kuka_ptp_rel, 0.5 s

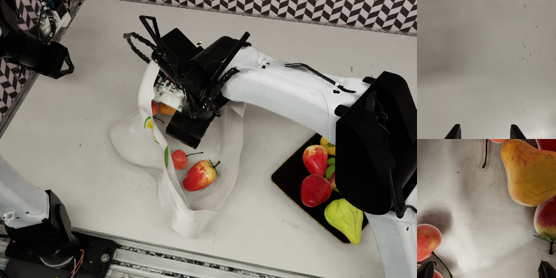R joints 57 124 106 -54 5 -19, 281 106 90, 25 20 -95, 94 -28 19, 85. L joints 25 88 65 -42 16 31, 347 414 125, 48 -9 -87, -18 -98 0, 39. Camera -129 -12 690, 53 11 -84, 20 -98 -1

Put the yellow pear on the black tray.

R: PTP_REL {A1 -1.62, A2 1.57, A3 1.11, A4 0.72, A5 -0.57, A6 -1.73}
R: GRIP(85.1)
L: GRIP(39.9)
